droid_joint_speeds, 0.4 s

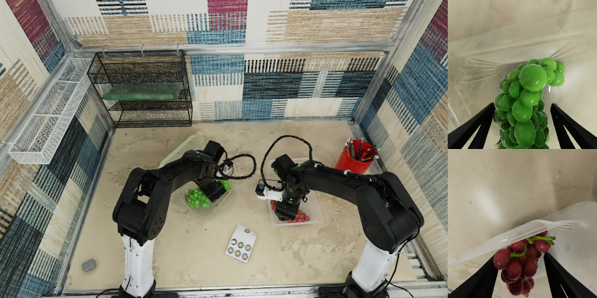R joints 28 103 63 -46 -3 -40, 283 -150 32, 3 7 -100, 92 -39 0, 67. L joints -28 115 80 -43 -3 22, 374 116 40, 21 -5 -98, -75 -65 -13, 87. Camera -113 65 878, 63 -1 -78, -3 -100 -2

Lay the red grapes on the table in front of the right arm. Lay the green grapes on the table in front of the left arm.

[0.00, 0.00, -0.01, 0.00, 0.00, 0.00, 0.47, -0.01, 0.00, 0.01, -0.01, 0.00, -0.01, 0.25]
